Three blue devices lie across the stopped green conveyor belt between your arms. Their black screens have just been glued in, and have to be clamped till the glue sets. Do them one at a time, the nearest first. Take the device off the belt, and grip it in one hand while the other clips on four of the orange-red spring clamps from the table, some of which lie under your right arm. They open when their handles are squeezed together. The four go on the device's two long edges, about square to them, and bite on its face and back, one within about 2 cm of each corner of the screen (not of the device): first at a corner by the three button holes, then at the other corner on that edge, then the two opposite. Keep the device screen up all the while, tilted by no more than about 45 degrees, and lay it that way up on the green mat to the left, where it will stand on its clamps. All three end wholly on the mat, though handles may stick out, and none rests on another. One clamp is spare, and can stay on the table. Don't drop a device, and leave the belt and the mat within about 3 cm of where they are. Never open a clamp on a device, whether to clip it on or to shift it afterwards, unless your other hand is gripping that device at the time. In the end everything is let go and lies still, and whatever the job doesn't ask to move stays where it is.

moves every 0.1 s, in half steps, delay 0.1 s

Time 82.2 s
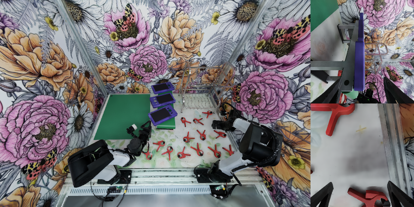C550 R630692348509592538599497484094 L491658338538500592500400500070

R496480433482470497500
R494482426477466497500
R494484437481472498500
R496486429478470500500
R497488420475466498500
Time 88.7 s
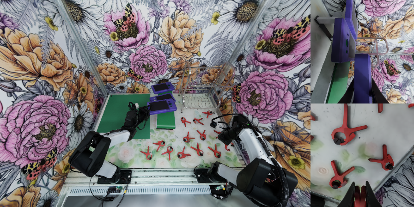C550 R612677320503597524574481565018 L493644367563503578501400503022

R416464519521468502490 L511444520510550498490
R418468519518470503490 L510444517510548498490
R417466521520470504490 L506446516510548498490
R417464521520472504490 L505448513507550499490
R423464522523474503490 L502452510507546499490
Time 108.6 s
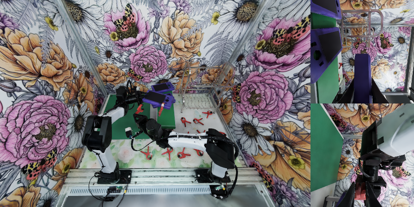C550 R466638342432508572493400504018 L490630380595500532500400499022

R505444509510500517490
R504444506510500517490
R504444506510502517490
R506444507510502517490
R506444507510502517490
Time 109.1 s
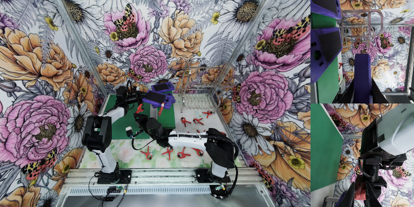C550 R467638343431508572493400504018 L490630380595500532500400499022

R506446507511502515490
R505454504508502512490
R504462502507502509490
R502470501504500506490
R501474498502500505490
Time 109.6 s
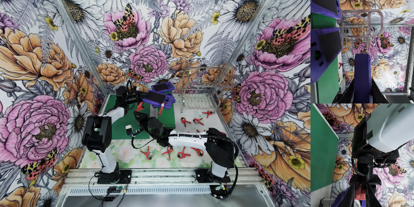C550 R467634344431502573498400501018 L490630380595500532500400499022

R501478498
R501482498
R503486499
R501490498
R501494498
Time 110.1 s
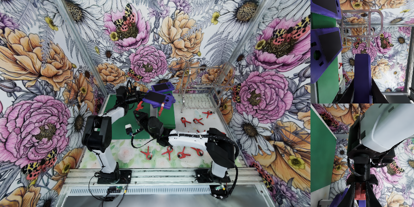C550 R467632344431500573500400500018 L490630380595500532500400499022

hold
R500504500
R500506500
R500506500
R500506500
R500506500
R500506500
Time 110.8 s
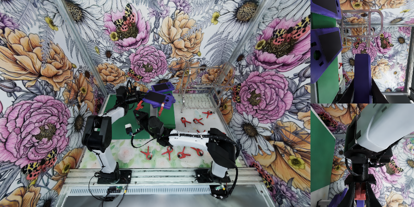C550 R467631344431500573500400499018 L490630380595500532500400499022

R500504500
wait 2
R504502506
R507500514
R512500523
R516500529
R516500529
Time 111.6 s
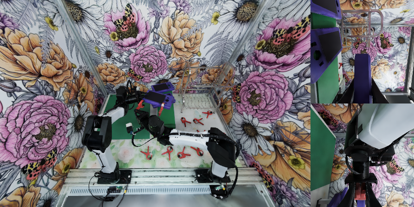C550 R468631346432500573499400500018 L490630380595500532500400499022

R514500528
R513500525500500500490
R512500523
R507500514
R503500508
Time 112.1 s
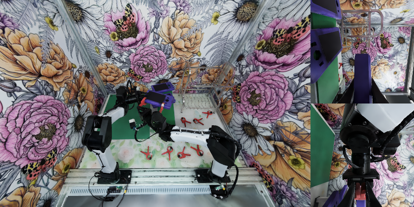C550 R472631352433500574499400500018 L490630380595500532500400499022

hold
hold
R499500502499498502540
R501498503499500502540
R501498503500500500534
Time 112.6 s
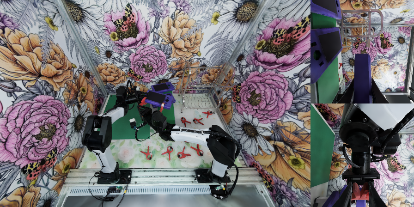C550 R472631353432500574499400500042 L490630380595500532500400499022

R501500503500500500507
hold
hold
R492500479
R480500455
R508498440495510502500
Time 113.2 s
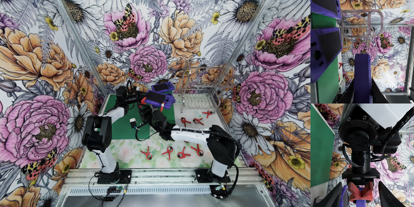C550 R472631353432500574500400500062 L490630380595500532500400499022

R536498431490518502500
R567504433484528502500
R559514464487526499500
R565528480486528496500
R575544486485528494500
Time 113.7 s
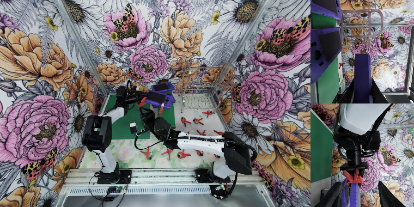C550 R478624341438498579506400503062 L490630380595500532500400499022

R590552482482530492500
R569538481485522494500
R571530487488522497531
R577538493486522496531
R589552494483522493517
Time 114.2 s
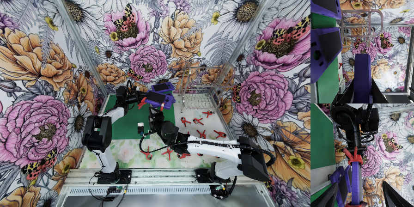C550 R493625338450503587509401508084 L490630380595500532500400499022

R569544497488518493500
R572544500487518495500
R577550507485520494500
R594558509484524491500
R574550510486520492500
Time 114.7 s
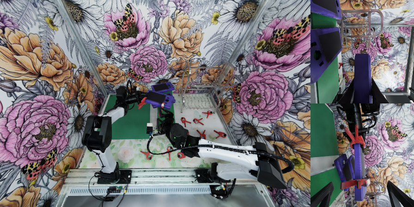C550 R507626337458507591512402513093 L490630380595500532500400499022

R572552509486518492500
R576562510483520493500
R590570512480522491500
R570560508483518493500
R570560508482518492500
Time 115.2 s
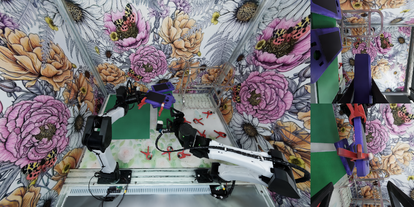C550 R523629339469513594516403518093 L490630380595500532500400499022

R572568509477520492500
R587576511473522491500
R567570507477518492500
R566574504475518494500
R568580505468518493500
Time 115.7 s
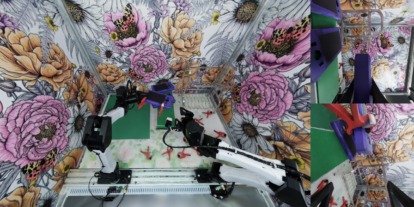C550 R537633342480520596521405524093 L490630380595500532500400499022

R573582507468520493500
R576584504463524495500
R575586502458524497500
R557576498462520497500
R550562495466518499500 L490500472498494499490
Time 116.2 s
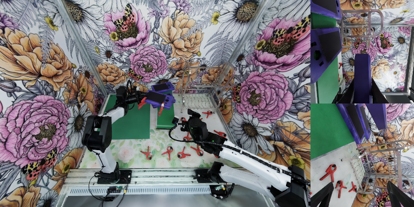C550 R552643344495537593527411536093 L490630380595500532500400499022

R544554493467518501500 L483498443497490501490
R546552494467518501500 L477496425500486500490
R553556492464522502500 L476482418506486501490
R551560487462522501500 L473484421508484501490
R547562485462520501500 L472494427506484501490
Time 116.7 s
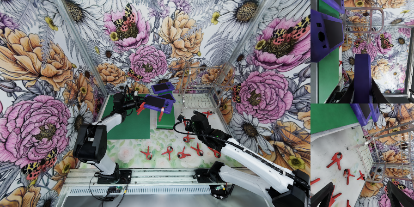C550 R562648344505551586537419546093 L488631368593501537500400503022

R550564480462520501500 L470500428504482500490
R552562474460520503500 L467504429504480500490
R548560473462520501500 L467504434504480500490
R555562467459524504500 L476500459504486500490
R563568459455526505500 L484500487503492499490
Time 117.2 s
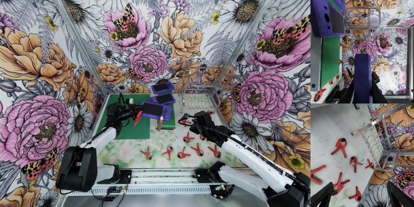C550 R573654342514566574549430552093 L483630352589500545500400500022

R548558464462520503500 L489510506500494500490
R547558457461520505500 L490514509497494501490
R550560449458522506500 L492514508
R539552458464516504500 L493514506
R544554452461520505500 L494514504
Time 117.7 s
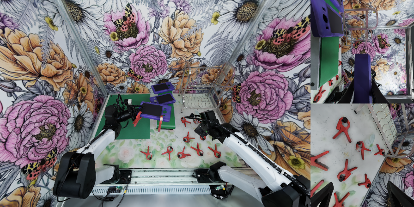C550 R584661337521579558562443554093 L482629351588499547500400498022

R545556445457522508500 L497512503
R551560437452526510500 L499506502
R553562431449530513500
R545564430446528514500
R540564430447528517500
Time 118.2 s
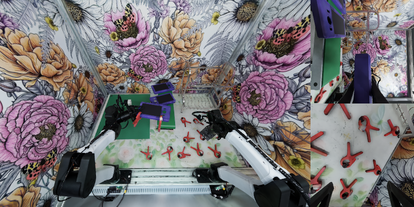C550 R594667330524589540574457551093 L481631351587500548500400500022

R535566432446528519500
R530568434448528519500
R525570437449528522500
R519568439453526524500
R508552449462518519500
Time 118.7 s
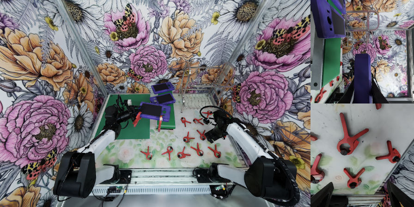C550 R604679321519598508590479539093 L481631351587500548500400499022

R501548451466514518500
R499544452467512516500
R499546452467514516500
R499544452467512516500
R493534456472508514500
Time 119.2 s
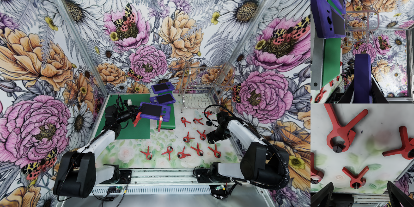C550 R608685318511599495595491529093 L481631351587500548500400499022

R489532460477502512500
R487532464481500509500
R487536464482498507500
R488540462480498507500
R488542462480498507500
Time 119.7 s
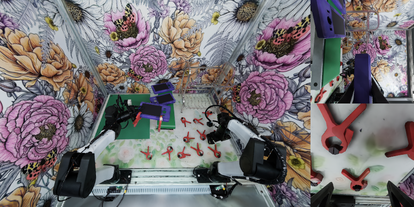C550 R608688317508599493596494526093 L481631351587500548500400499022

R488536462480498507500
R488530462480498507500
R488524462480498507500
R487522460480498507500
R487522460480498507500
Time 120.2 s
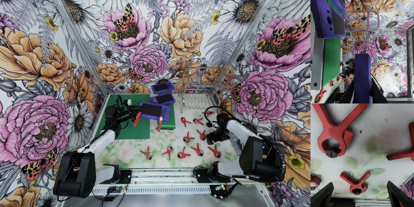C550 R608690317508599493596494526093 L481631351587500548500400499022

R487522460480498507500
R488518462480498507500
R490510472485498505500
R494504482492498503500
R498500490
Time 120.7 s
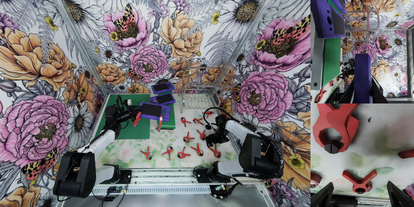C550 R607693313506599485596499527093 L481631351587500548500400499022

R498500495
hold
hold
hold
R502516501491500496500
R504532502481500494500
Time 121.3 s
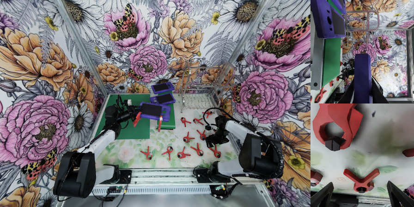C550 R607693312505598483596500527093 L481631351587500548500400499022

R506540502483500495500
R507536509492500492500
R509520519506502492500
R508516517506502492500
R506512511503502493500
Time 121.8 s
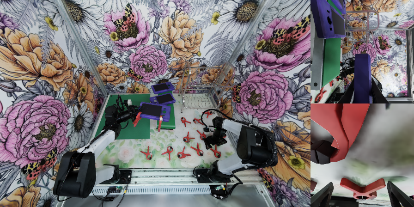C550 R607699311504597475596503527093 L481631351587500548500400499022

R505508509
R504506506
R504504506
R503504503
R503504503
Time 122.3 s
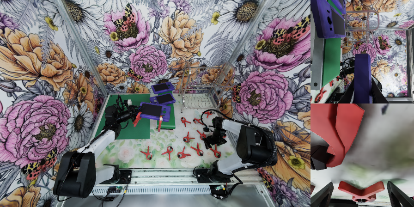C550 R607700312506597476596501527093 L481631351587500548500400499022

R503502503501500498460
R502502501500500500460
R500502500500500500460
R497496501499500502460
R499496502499500502460
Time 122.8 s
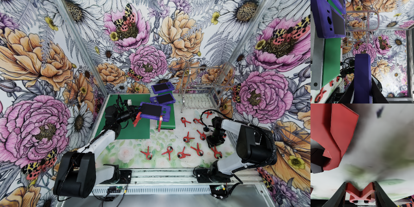C550 R607700312508597476596499527038 L481631351587500548500400499022

R497496501499500502473
R497496501499500502483
R497496501499500502483
R497496501499500502483
R497476501
R497454501
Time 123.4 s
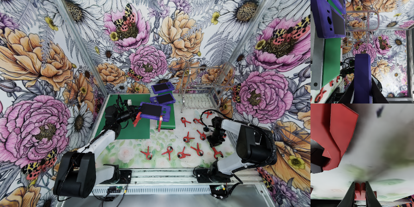C550 R607700312508597476596499527018 L481631351587500548500400499022

R479424519512502514490
R460402537525502524490
R439390552536502533490
R423392559536502537490
R411400567535500541490
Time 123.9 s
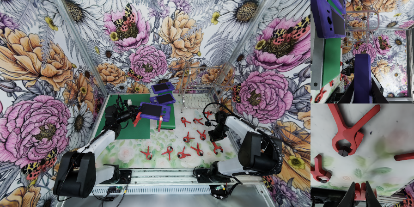C550 R603686319500599488596503526018 L481631351587500548500400499022

R404406572532502542490
R401410580532502542490
R397410584532504542490
R396410586531504544490
R395412588530504543490
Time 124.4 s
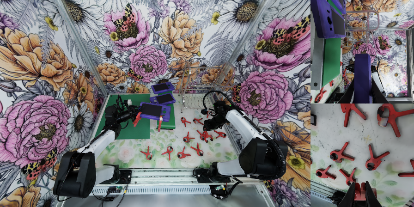C550 R586669334479597508594518530018 L481631351587500548500400499022

R397414589528504542490
R396410591528504542490
R397406595530504541490
R398402598530504541490
R407410591529504538490
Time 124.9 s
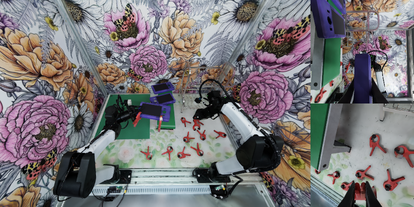C550 R568656349459589521589533532018 L481631351587500548500400499022

R417418582526504535490
R427426575523504532490
R447440558520502526490
R445440559521502526490
R439438563521502528490
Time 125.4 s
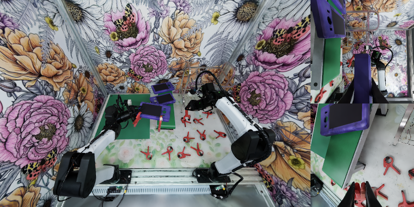C550 R554647361447580529584544532018 L481631351587500548500400499022

R426430573523500532490
R440436559521498526490
R439440557521498528490
R434438559517500531490
R419434568517498536490
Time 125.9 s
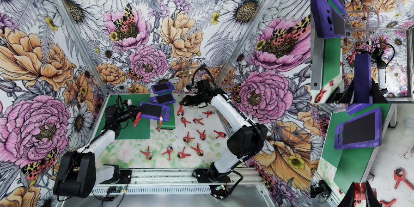C550 R546643369440573533580551533018 L481631351587500548500400499022

R435440555517498531490
R432442552514496534490
R429442550512496538490
R417438556511494541490
R408442554506492546490
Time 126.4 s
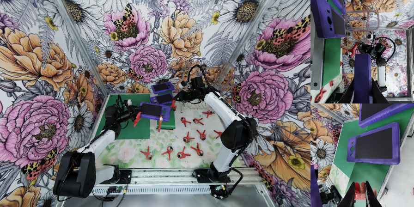C550 R532639378429562533570564531018 L481631351587500548500400499022

R404440553503492549490
R425442540505492544490
R426440536503492545490
R425438533499490549490
R417436537494488554490
